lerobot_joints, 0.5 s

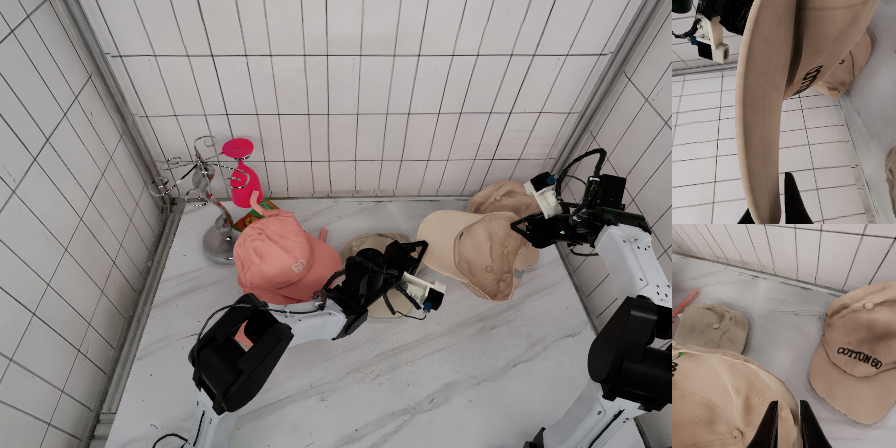R joints -19 106 92 -42 -35 -29, 470 -359 210, 62 40 -67, 43 -89 -14, 15. L joints -46 116 69 43 3 96, 405 -124 216, 65 -76 -6, 3 11 -99, 7. Camera -96 61 903, 64 0 -77, -1 -100 0
{"right_j1.pos": -19.1, "right_j2.pos": 105.7, "right_j3.pos": 92.3, "right_j4.pos": -41.5, "right_j5.pos": -35.3, "right_j6.pos": -29.5, "right_grip.pos": 16, "left_j1.pos": -45.9, "left_j2.pos": 115.6, "left_j3.pos": 69.5, "left_j4.pos": 43.1, "left_j5.pos": 2.8, "left_j6.pos": 95.7, "left_grip.pos": 7}

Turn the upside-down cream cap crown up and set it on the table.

{"right_j1.pos": -19.2, "right_j2.pos": 105.7, "right_j3.pos": 92.5, "right_j4.pos": -42.1, "right_j5.pos": -35.1, "right_j6.pos": -29.3, "right_grip.pos": 29, "left_j1.pos": -45.9, "left_j2.pos": 115.6, "left_j3.pos": 69.5, "left_j4.pos": 43.6, "left_j5.pos": 2.9, "left_j6.pos": 96.6, "left_grip.pos": 0}
